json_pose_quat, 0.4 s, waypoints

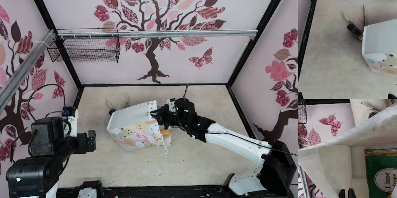R 298 46 268, 46 82 -34, -22 -27 -94, 5. L 148 308 359, 71 1 -70, 1 -100 0, 94. Camera -129 63 884, 64 -1 -76, -2 -100 0
{"right": {"position": [0.298, 0.046, 0.268], "rotation": [0.560, -0.785, 0.231, -0.130], "gripper": 0.005}, "left": {"position": [0.148, 0.308, 0.359], "rotation": [0.003, -0.922, -0.002, -0.387], "gripper": 0.094}}

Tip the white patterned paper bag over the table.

{"right": {"position": [0.299, 0.047, 0.283], "rotation": [0.631, -0.708, 0.297, -0.111], "gripper": 0.000}, "left": {"position": [0.148, 0.307, 0.358], "rotation": [0.002, -0.922, -0.002, -0.387]}}
